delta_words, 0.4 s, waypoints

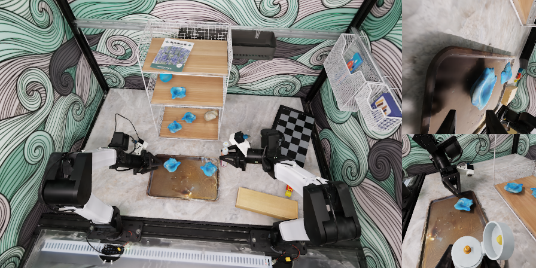R 92 735 401, -93 29 21, 26 16 95, 28. L -183 849 410, 76 62 17, 60 -78 17, 32. Camera 894, 1 83 56, 100 -1 0

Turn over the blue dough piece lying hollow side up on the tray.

R right 0 tipaway 0 close 28 L right 22 down 7 away 9 tipaway 1 cw 4 open 1
